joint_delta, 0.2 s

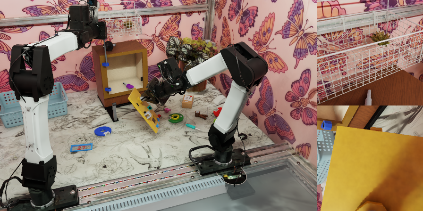R joints 28 75 37 4 -7 69, 324 -110 145, 67 49 -56, -27 -54 -80, 22. L joints -30 104 100 -2 0 0, 495 20 404, 86 -50 -11, -50 -87 0, 13. Camera -685 148 715, 82 -26 -51, -30 -95 0

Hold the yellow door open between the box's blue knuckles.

R450540486712335523478 L501499497504504500494
